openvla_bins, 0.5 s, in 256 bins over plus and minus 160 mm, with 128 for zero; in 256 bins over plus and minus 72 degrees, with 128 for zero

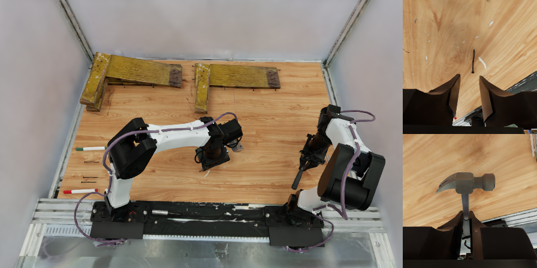R 379 118 936, 0 49 87, 86 44 -26, 10. L 12 115 955, 7 44 90, 39 81 -43, 31. Camera 934, -1 -48 -88

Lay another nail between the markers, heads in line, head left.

128 128 128 128 128 128 0 128 129 129 128 127 128 94
